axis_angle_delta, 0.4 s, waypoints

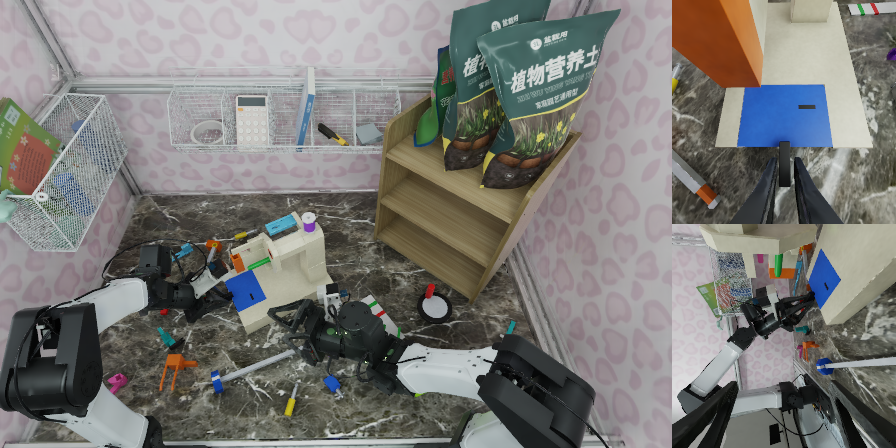R 212 55 168, 35 91 -21, -11 -18 -98, 94. L 338 225 52, 33 -59 -74, -87 -49 0, 16. Camera -122 -55 879, 64 0 -77, -1 -100 -1

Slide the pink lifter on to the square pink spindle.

right position: 0.0 0.0 0.0
left position: 0.0 -0.2 -0.1; rotation: 0.44 0.69 -0.58 0.5; gripper: 3.7
